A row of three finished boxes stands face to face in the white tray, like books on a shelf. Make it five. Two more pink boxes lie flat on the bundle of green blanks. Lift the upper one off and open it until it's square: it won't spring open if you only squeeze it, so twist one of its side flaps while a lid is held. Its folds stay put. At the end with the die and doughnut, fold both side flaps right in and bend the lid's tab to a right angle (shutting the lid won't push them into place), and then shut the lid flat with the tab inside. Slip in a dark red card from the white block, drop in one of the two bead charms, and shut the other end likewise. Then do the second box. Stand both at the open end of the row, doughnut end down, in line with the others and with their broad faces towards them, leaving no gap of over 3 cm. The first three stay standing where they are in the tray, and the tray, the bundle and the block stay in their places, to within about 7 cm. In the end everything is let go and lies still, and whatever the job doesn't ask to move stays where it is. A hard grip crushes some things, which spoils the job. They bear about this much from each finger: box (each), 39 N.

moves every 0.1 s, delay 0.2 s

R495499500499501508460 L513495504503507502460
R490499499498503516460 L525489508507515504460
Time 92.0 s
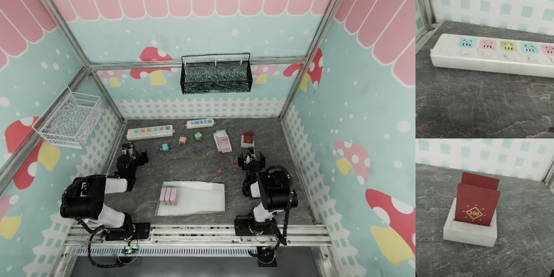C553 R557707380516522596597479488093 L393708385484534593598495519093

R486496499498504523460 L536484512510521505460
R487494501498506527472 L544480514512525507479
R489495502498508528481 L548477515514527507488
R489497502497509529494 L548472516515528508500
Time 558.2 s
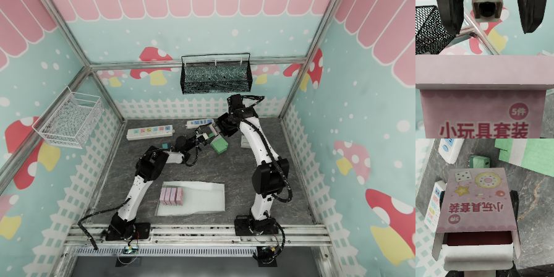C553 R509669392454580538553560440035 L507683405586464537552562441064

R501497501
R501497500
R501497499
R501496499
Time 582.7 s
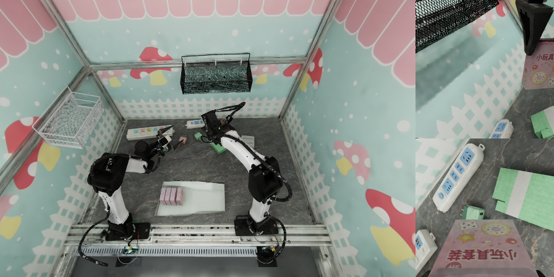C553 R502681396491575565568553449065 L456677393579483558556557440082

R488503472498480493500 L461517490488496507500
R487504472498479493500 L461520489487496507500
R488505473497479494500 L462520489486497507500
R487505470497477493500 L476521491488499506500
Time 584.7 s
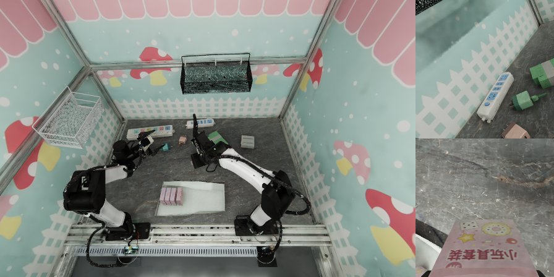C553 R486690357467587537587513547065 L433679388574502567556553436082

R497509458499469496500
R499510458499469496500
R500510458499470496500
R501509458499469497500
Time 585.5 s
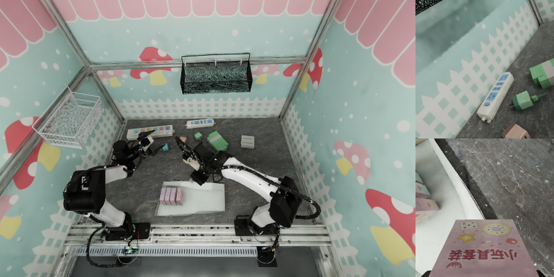C553 R484694339461590521552502586065 L433679388574502567556553436082

R503507468498479499500
R504507470497480499500
R505508468497480499500
R505507473496484500500
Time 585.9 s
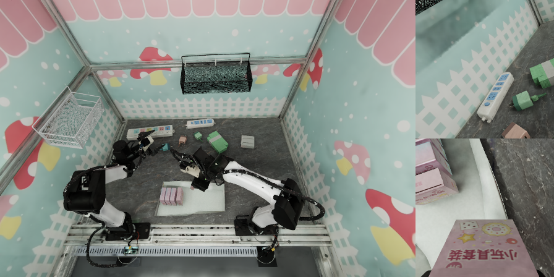C553 R484695331460591514531499595065 L433679388574502567556553436082

R505507475496486500500
R505506476496487500500
R505506475496487500500
R506506475495487500500
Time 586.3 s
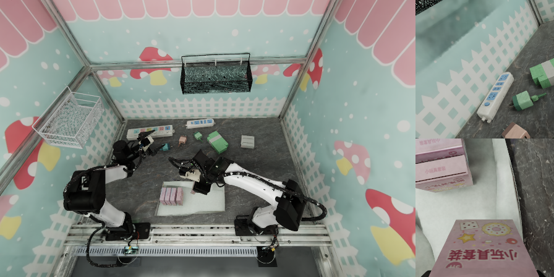C553 R484696328460591511520497598065 L433679388574502567556553436082

R506506476495487500500
R506507476495487500500
R505507478495489500500
R505506480495492501500
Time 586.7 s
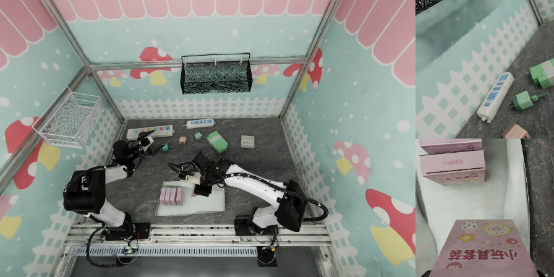C553 R485696325460591508512497599065 L433679388574502567556553436082

R505505483495494501500
R505504484495495501500
R503503485495496501500
R503504485494496501500
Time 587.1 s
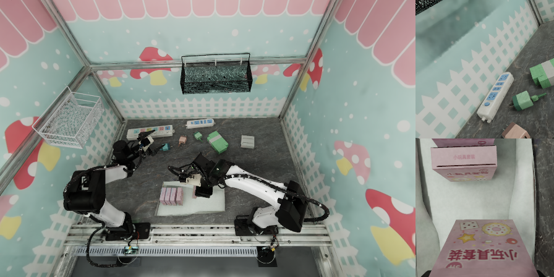C553 R485697324460591506507496600065 L433679388574502567556553436082

R503503487495497501500
R502502491496498500500
R501501495
R500501498
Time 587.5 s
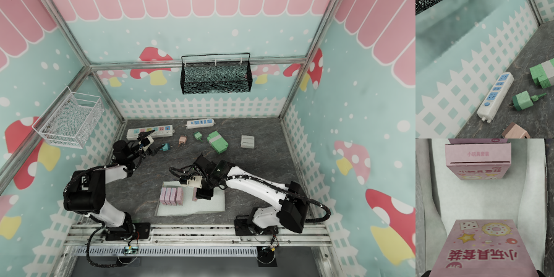C553 R486697321459591502504500600065 L433679388574502567556553436082

hold
hold
hold
hold
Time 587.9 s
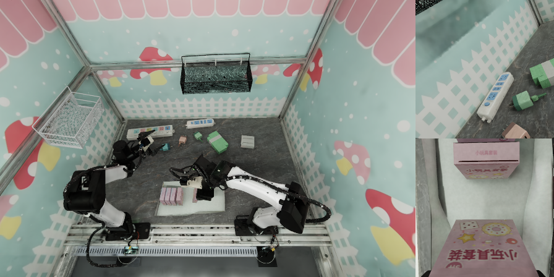C553 R486697320459591500504501600065 L433679388574502567556553436082

R490508501500500492500
R480515502500499485500
R472520505501500479500
R473517510503502480500
R482511512504504484500
R488508511504504487500
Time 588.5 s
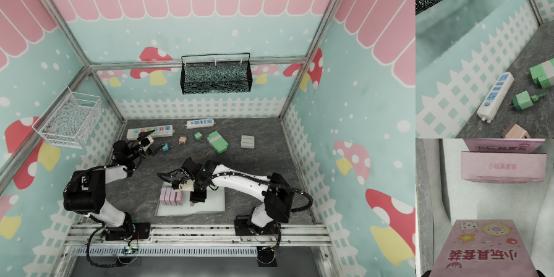C553 R479703318472596496499504600065 L433679388574502567556553436082

R491507509504504490500
R491507508503503491500
R493507507503503492500
R496504507503503494500
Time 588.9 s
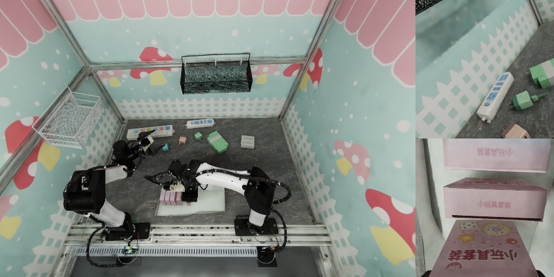C553 R473706320483599497499503600065 L433679388574502567556553436082

R496503506503503496500
R495502506502502497500
R493503507502502498500
R492504507502502498500
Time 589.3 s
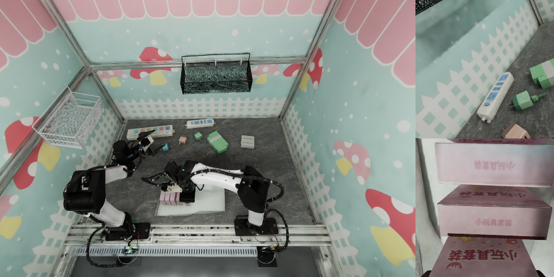C553 R472708320487599497500503600065 L433679388574502567556553436082

R493504506503502498500
R494502506503502499500
R495500506503502499500
R496499507503502499500
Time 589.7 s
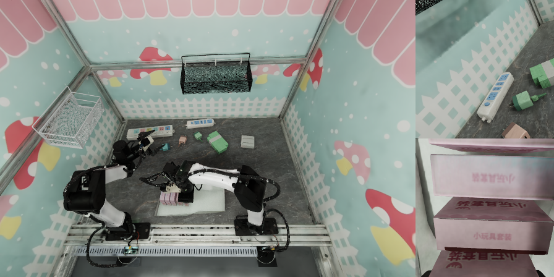C553 R470709320489599497500503600065 L433679388574502567556553436082

R496499507503502499500
R496500507503502499500
R498501505502502499500
R500501503
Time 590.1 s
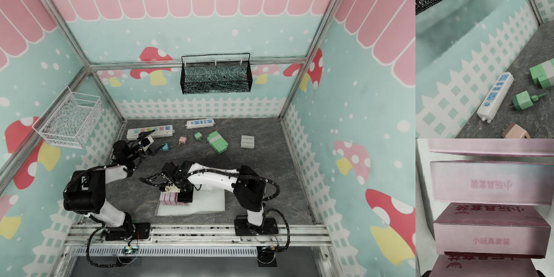C553 R469709321488599498501502600065 L433679388574502567556553436082

hold
hold
hold
hold
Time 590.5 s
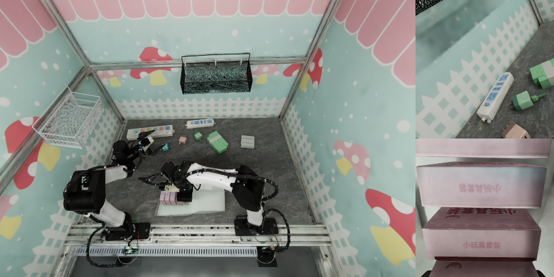C553 R469709321489599500502500600065 L433679388574502567556553436082

hold
R500503500
R500506500
R499508500
R499510499
R501510499
R502509499
R504508498
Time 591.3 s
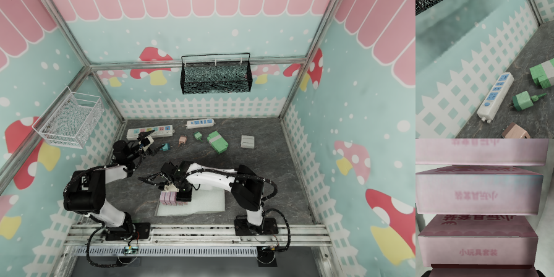C553 R468710322488599500502500600065 L433679388574502567556553436082

R504508498
R504508498
R504508497
R504506498
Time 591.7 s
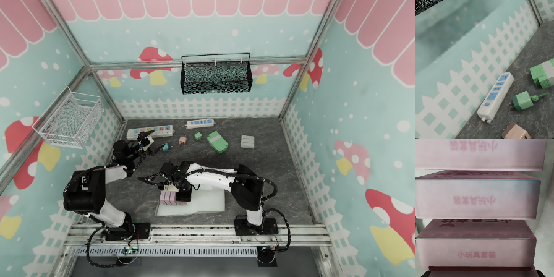C553 R468710322488599500502500600065 L433679388574502567556553436082

R502503498
hold
hold
hold
